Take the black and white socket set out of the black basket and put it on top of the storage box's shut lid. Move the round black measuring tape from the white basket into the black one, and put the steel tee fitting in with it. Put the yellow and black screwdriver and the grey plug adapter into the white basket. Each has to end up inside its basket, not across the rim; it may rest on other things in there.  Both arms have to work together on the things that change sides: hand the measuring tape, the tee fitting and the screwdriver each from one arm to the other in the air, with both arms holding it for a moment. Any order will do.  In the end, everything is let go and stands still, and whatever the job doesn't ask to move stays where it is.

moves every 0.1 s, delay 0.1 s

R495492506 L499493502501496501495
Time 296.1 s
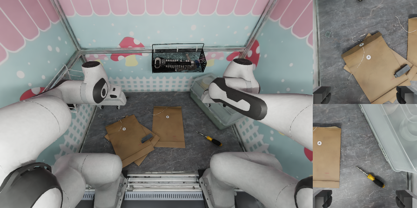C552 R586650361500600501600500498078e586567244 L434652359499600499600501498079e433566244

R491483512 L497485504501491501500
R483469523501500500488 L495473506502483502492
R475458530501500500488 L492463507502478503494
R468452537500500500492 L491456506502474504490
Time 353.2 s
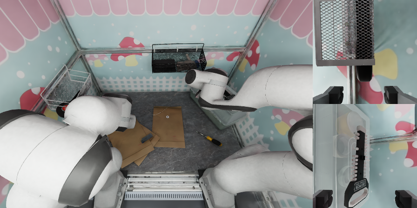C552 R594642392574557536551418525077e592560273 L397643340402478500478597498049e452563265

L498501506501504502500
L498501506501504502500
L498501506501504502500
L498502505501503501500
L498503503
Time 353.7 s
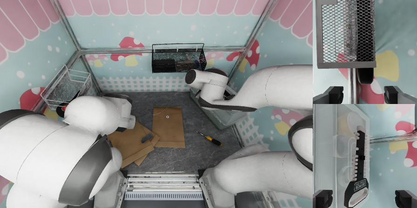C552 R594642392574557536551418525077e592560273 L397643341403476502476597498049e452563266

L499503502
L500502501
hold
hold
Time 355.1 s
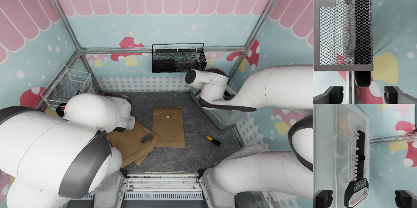C552 R594642392574557536551418525077e592560273 L396643342403476503476597499049e451562267

L475494499
L479494497
L486495496
L489494496
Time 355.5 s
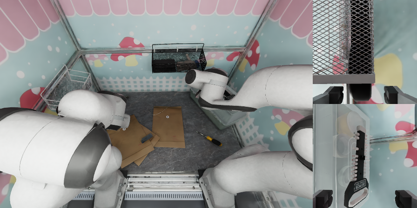C552 R594642392574557536551418525077e592560273 L389642343403476502476597499049e451562269

L491494496
L491493495
L490494495
L490494495
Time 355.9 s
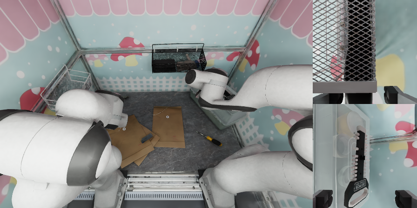C552 R594642392574557536551418525077e592560273 L386642344403476502476597499049e451562269

L491494495
L494495494
L497495494
L499496494
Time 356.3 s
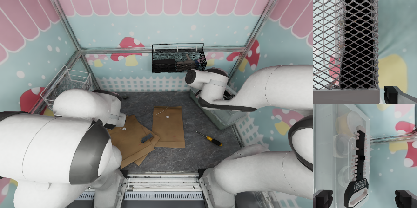C552 R594642392574557536551418525077e592560273 L383641344403476502476597499049e451562268

L500496495
L500496495
L500496495
L500495495
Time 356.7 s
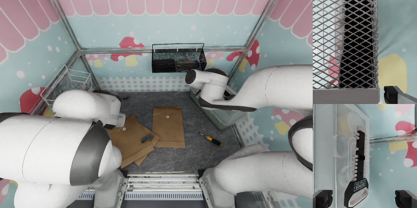C552 R594642392574557536551418525077e592560273 L383641344403477502477597500049e451562267

L500495496
L501496498
L501497500
L501499502
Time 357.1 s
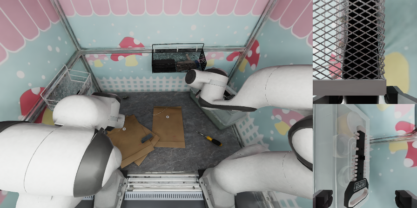C552 R594642392574557536551418525077e592560273 L383640342403476503476597500049e453563264

L502501502
L502502502
L501502502
L501502502
L501502502
L501502502
L501502501
L501502501
L500502501500500500460
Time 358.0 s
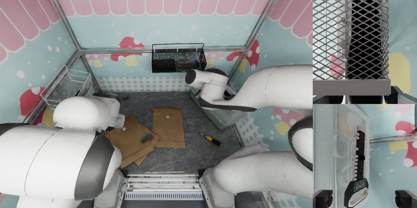C552 R594642392574557536551418525077e592560273 L383639342403476503476597500049e453563263

L500502501500500500460
L500502501500500500465
L500502501500500500475
L500502501500500500475
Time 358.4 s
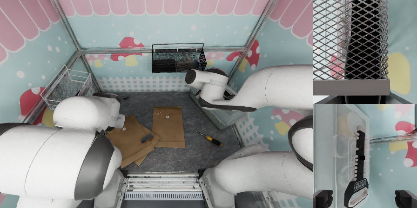C552 R594642392574557536551418525077e592560273 L383640342403476503476597500026e453563263

L500502501500500500475
hold
hold
hold
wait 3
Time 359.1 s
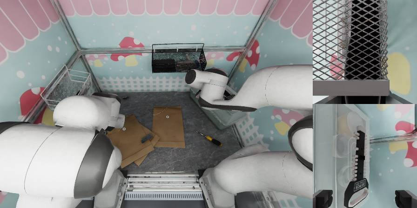C552 R594642392574557536551418525077e592560273 L383640342403476503476597500026e453563263

hold
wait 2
R493497500498497501500 L501501495501497499490
R485493500495493502500 L501501489502493499490
R472487499491487503500 L501500482503489499490
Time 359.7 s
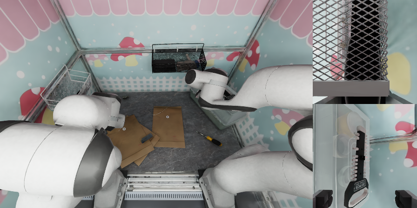C552 R593642392574557536551418525077e592560273 L383640342403476503476597500026e453563264

R462482498487482504500 L501500475503486499490
R454477495484480506500 L501499471504484500490
R450474492483478508500 L501499468504483500490
R463478491487484507500 L501499474503487500490
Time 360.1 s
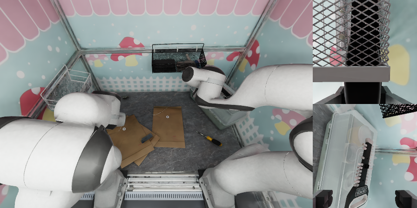C552 R583639394567562541547422542077e592560273 L384640338403476492476597500026e452563266

R464478490487483507500 L504499473504486500490
R463479489485482507500 L506500470505484500490
R470483490488485507500 L506500474504486500490
R466480490487484507500 L508500473504485500490
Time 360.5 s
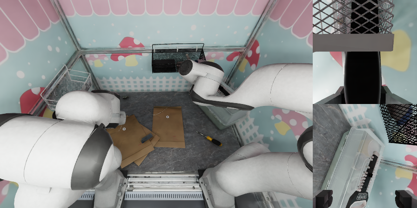C552 R573634394558569544541429557077e594560271 L385640333405477481476597499026e452562267

R462479490485482508500 L510501470505483500490
R470483490487485507500 L508500474504485500490
R466481491487483507500 L511501473504484500490
R464481490485481507500 L514502471505482500490
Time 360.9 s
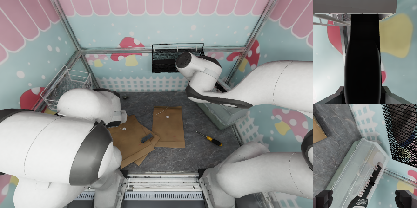C552 R563630394550575544534437569077e595560271 L387641327408477469476597500026e451562269

R458481489483478508500 L521503467506478501490e492497514
R454481490482477509500 L526505466506476501490e491497518
R453483491481477508496 L532506466506475501490
R453486492481476508500 L537507468506475500490
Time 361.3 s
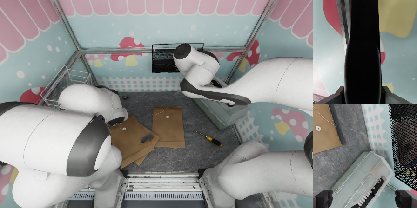C552 R551626393537583542522448583076e596560272 L392642319415479452476597500026e450561273

R457490494482479506493 L542508472506478500490
R460493496483481505500 L545509477505481500490
R463496497484483505500 L548509480504484500490
R473497498488487504500 L536506486503489500490
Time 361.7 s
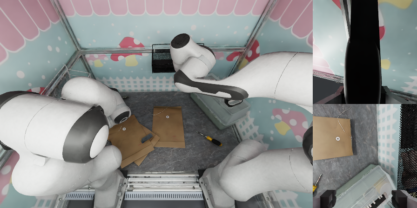C552 R539623391525590536507461592068e595560275 L404645311426482435477597499026e447561280

R474497498488487504500 L537502493502494502490
R473497497487486505500 L541500498502498503490
R469496496486485505500 L549499500502501503490
R475495497489487505500 L540498501502502503490
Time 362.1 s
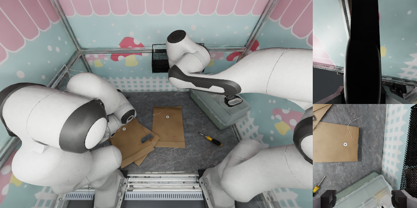C552 R532623391520593531497469595067e592560279 L414649309430483431479598498026e446561285

R473495497489487504492 L541497505502505503490
R471495496488486505492 L542497508501507503490
R468495495486484505500 L547498511501509503490
R474494496488487505506 L537497508501507503490
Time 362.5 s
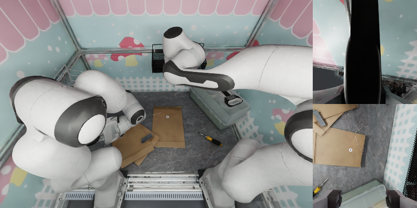C552 R525623391515596526487476596056e589560282 L425651311424483437479598498026e445561291

R468494497487485505496 L535495515500511502490
R462494496485481506500 L533492521500515501490
R455494496483478507493 L532489529500520501490
R450493496482476507500 L531487534500524501490
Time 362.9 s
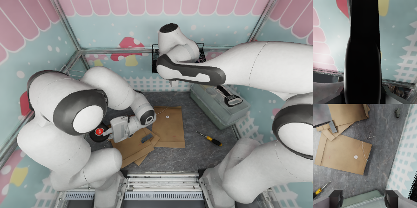C552 R517623390509598517474486596051e585560286 L435652316416483448481598499026e444563299

R455493498484479506500 L530485536500526500490
R460492499486481506500 L529485536500526500490e511501496
R473492499490487505500 L527484537499526499490
R483491499493491504500 L527482536499525500490
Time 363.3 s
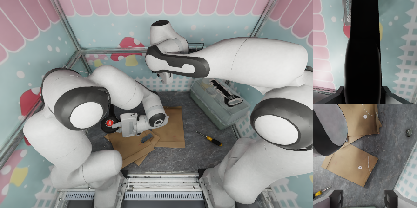C552 R506624390504600505458497591050e577561292 L444651327405485473484599502026e446565303

R491490497495494504500 L527481535499525500490
R494489495496495505500 L527482535499525499490
R495489494496495505500 L526483535499525498490
R495489494496496505500 L526484535500525498490
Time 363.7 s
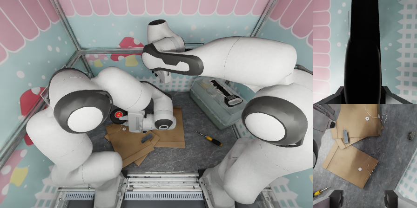C552 R504624391504600502455499590050e574562294 L452649338401487501487599502026e448565302

R496490495497496504500 L525482534500526498490
R497493496499498503500 L525479533501526499490
R499496497 L524475533501526499490
R500499497 L523471531502526500490
